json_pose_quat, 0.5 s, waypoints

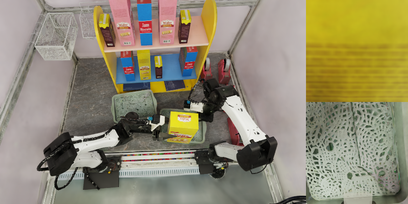R 169 -219 169, -3 29 -96, 94 -31 -13, 22. L 86 -72 274, -16 -99 5, -99 16 0, 57. Camera -155 24 992, 47 -2 -88, -7 -100 -2
{"right": {"position": [0.169, -0.219, 0.169], "rotation": [0.130, -0.807, -0.572, -0.071], "gripper": 0.022}, "left": {"position": [0.086, -0.072, 0.274], "rotation": [0.552, 0.447, -0.524, 0.470], "gripper": 0.057}}

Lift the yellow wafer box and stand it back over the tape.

{"right": {"position": [0.187, -0.200, 0.145], "rotation": [0.025, -0.759, -0.650, -0.036], "gripper": 0.017}, "left": {"position": [0.084, -0.071, 0.281], "rotation": [0.557, 0.439, -0.519, 0.477], "gripper": 0.046}}
